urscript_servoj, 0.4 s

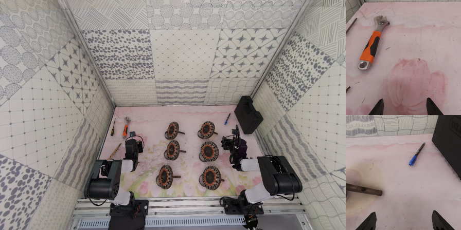R joints 2 91 21 46 6 2, 383 -310 71, 91 -8 -41, -8 -100 0, 64. L joints -2 89 22 35 -12 -2, 367 325 50, 83 17 -53, 16 -99 -6, 53. Camera -94 69 906, 63 0 -77, -1 -100 0
servoj([0.0390, 1.5807, 0.3628, 0.8089, 0.0998, 0.0403]) # right
rq_move(80) # right
servoj([-0.0350, 1.5496, 0.3878, 0.6057, -0.2105, -0.0337]) # left
rq_move(112) # left

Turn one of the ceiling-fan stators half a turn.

servoj([-0.0835, 1.5927, 0.5133, 0.5803, -0.2086, -0.0886]) # right
rq_move(84) # right
servoj([-0.2466, 1.3818, 0.7595, -0.0398, -0.1784, -0.3740]) # left
rq_move(123) # left
